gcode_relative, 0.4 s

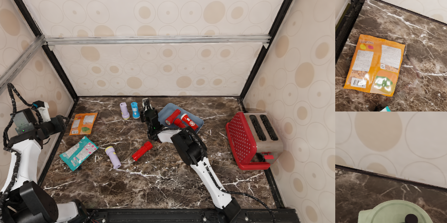R 578 63 86, 95 27 -16, 28 -96 4, 36. L 367 434 233, 81 2 -59, 19 -95 24, 59. Camera -125 -51 885, 64 -1 -77, -2 -100 0

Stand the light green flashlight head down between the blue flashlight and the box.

T1 G91 G1 X1.0 Y0.4 Z-12.4 A0.2 B-0.3 C-0.1 S22.8
T2 G91 G1 X0.0 Y0.0 Z0.0 A0.0 B0.0 C0.0 S59.4
